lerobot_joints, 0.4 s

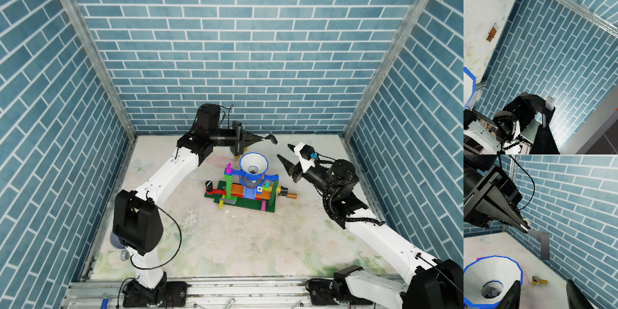R joints 18 66 42 27 -23 -17, 349 -120 337, 75 66 4, 62 -72 30, 46. L joints -26 104 97 -11 53 -105, 387 -37 362, 15 -97 -19, 52 -9 85, 2. Camera -126 62 903, 64 -1 -77, -1 -100 1
{"right_j1.pos": 18.4, "right_j2.pos": 66.1, "right_j3.pos": 41.8, "right_j4.pos": 26.7, "right_j5.pos": -22.9, "right_j6.pos": -16.6, "right_grip.pos": 48, "left_j1.pos": -26.3, "left_j2.pos": 103.7, "left_j3.pos": 96.6, "left_j4.pos": -11.5, "left_j5.pos": 53.5, "left_j6.pos": -104.7, "left_grip.pos": 2}

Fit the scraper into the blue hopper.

{"right_j1.pos": 18.9, "right_j2.pos": 66.6, "right_j3.pos": 43.0, "right_j4.pos": 27.0, "right_j5.pos": -22.6, "right_j6.pos": -16.7, "right_grip.pos": 49, "left_j1.pos": -26.2, "left_j2.pos": 103.8, "left_j3.pos": 96.8, "left_j4.pos": -11.7, "left_j5.pos": 53.5, "left_j6.pos": -104.5, "left_grip.pos": 0}
